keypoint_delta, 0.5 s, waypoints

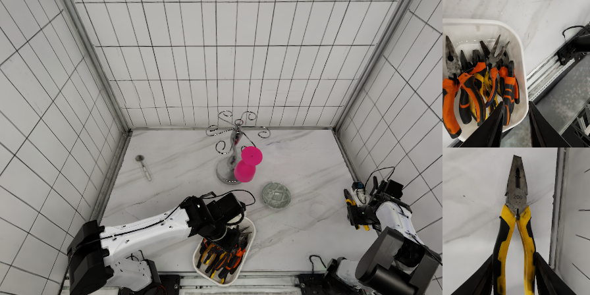R 509 823 350, 14 94 30, 99 -14 -2, 52. L 30 752 230, 41 91 -8, 74 -38 -56, 35. Camera 884, -1 76 65, 100 1 0

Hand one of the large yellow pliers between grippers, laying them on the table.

R500529504528492507447506511 L506496488488506490485503507
